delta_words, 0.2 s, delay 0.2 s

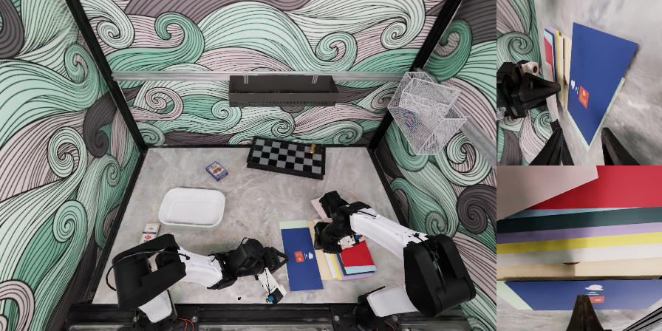R 243 844 341, -25 97 -2, 5 0 -100, 0. L 110 825 286, 82 51 26, -49 86 -15, 40. Camera 884, 0 76 65, 100 0 0

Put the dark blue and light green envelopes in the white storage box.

R left 2 down 11 near 4 ccw 1 L right 7 down 25 away 3 tipaway 0 open 1
